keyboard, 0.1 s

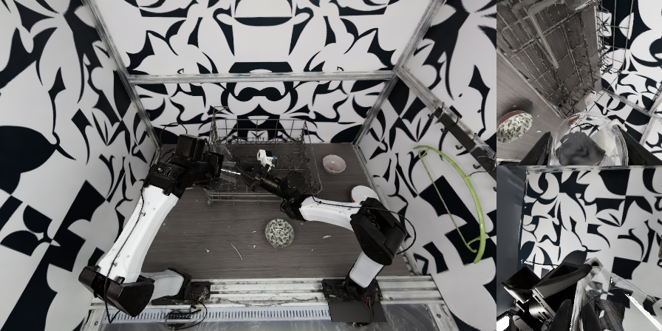R -34 545 431, -90 -31 32, -28 95 14, 6. L -90 558 430, 42 69 59, 20 -70 68, 60. Camera 885, 0 78 63, 100 0 0

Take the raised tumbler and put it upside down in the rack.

R> x6 L> a1 r2 x40
